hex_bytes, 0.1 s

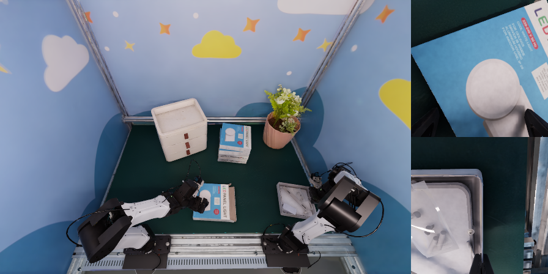R 557 853 308, -3 100 -3, 99 2 -15, 2. L -21 860 318, 48 80 35, 82 -27 -51, 93. Camera 897, 1 76 65, 100 -1 0

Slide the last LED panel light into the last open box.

7E777778B7E380E802FFF800800800800800800000
